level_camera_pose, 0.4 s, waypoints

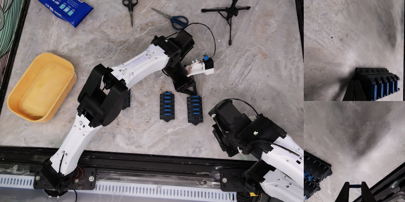R 198 780 133, -6 98 18, 45 18 -87, 17. L 124 826 296, 56 72 -40, 11 -55 -83, 0. Camera 845, -3 95 31, 100 3 0
R549695283494598518545518413017 L531707324556572460511445417000

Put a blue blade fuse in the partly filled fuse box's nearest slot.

R546686287509590543565528429002 L528713324551576460516446417000
